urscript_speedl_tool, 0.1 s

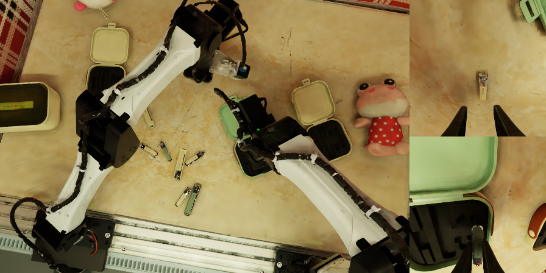R 166 705 93, 24 97 8, 90 -25 35, 11. L -6 696 310, 1 99 13, -26 13 -96, 31. Camera 750, 0 98 18, 100 0 0

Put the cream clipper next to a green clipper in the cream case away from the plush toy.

speedl(in_tool([0.000, 0.000, 0.000, 0.00, 0.00, 0.00]), a=5) # right
rq_move(255) # right
speedl(in_tool([0.000, 0.000, 0.000, 0.00, 0.00, 0.00]), a=5) # left
rq_move(169) # left
